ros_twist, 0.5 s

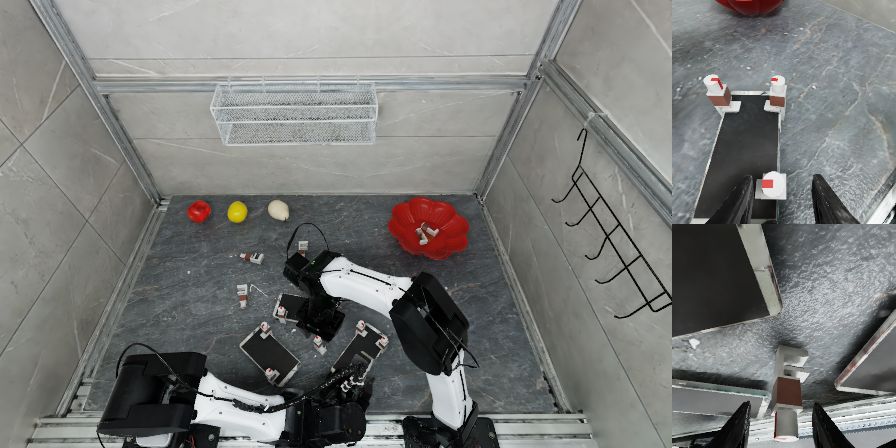R 200 -10 64, -24 13 -96, -45 -89 -1, 44. L 108 -115 67, 67 -54 -51, -61 -79 3, 39. Camera -122 -57 879, 65 0 -76, -1 -100 0

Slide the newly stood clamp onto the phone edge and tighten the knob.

right_twist: {linear: {x: 0.009, y: 0.017, z: 0.020}, angular: {x: 0.05, y: -0.42, z: 1.61}}
right_gripper: {position: 0.044}
left_twist: {linear: {x: 0.004, y: 0.015, z: -0.019}, angular: {x: 0.08, y: -0.02, z: 0.00}}
left_gripper: {position: 0.040}
